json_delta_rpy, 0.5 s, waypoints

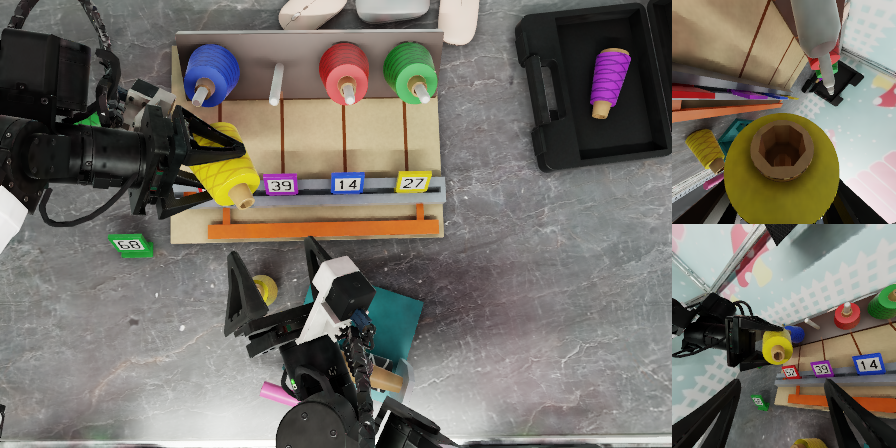R 294 40 199, 92 35 -16, 21 -81 -54, 85. L 391 104 173, 2 -84 -55, 53 -46 72, 63. Camera 278 -4 719, 10 -3 -99, 0 -100 3

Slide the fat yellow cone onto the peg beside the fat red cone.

{"right": {"position": {"x": 20.9, "y": 26.8, "z": 3.0}, "rotation": {"roll": 4.6, "pitch": -0.2, "yaw": 1.3}}, "left": {"position": {"x": -1.6, "y": -2.0, "z": 12.8}, "rotation": {"roll": -2.7, "pitch": 1.1, "yaw": 0.0}, "grip": 0.24}}
